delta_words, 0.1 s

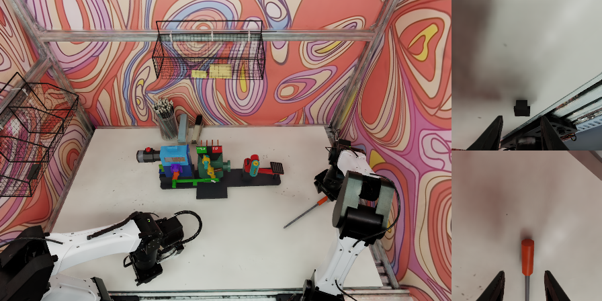R 363 834 481, 3 100 3, 54 1 -84, 42. L -249 844 218, -22 96 -15, 53 -1 -85, 40. Camera 880, 0 77 64, 100 0 0

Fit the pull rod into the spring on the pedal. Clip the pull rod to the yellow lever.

R left 2 down 20 near 2 ccw 1 open 1 L right 4 down 15 away 4 tipaway 1 tipright 2 open 2
